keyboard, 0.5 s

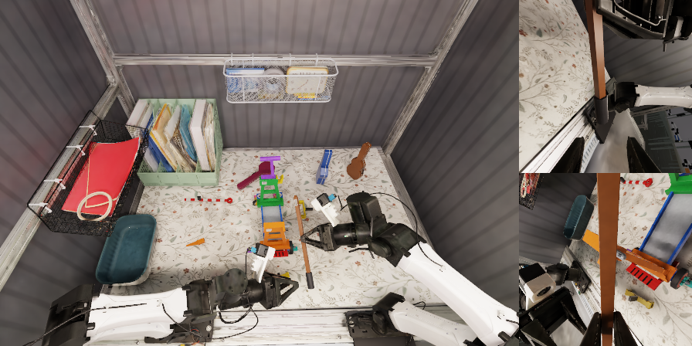R 134 670 299, -84 53 15, 53 71 47, 10. L 80 706 185, 93 26 24, 35 -82 -45, 37. Camera 894, 0 78 63, 100 0 0

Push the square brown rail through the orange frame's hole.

R> a1 r4 s2 k1 j1 x10 L> f3 s5 k1 l1
